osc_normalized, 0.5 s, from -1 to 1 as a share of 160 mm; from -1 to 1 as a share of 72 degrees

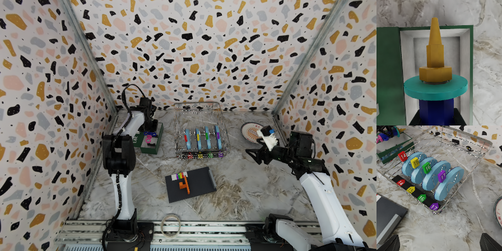R 295 -232 254, 64 57 -51, 66 -75 0, 80. L 499 277 106, 34 -4 -94, -10 -99 0, 28. Camera -110 67 870, 64 -1 -77, 1 -100 2

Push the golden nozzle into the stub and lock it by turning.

[0.000, 0.000, 0.000, 0.000, 0.000, 0.000, -0.72, 0.000, -0.003, 0.002, 0.003, -0.003, -0.002, 0.65]
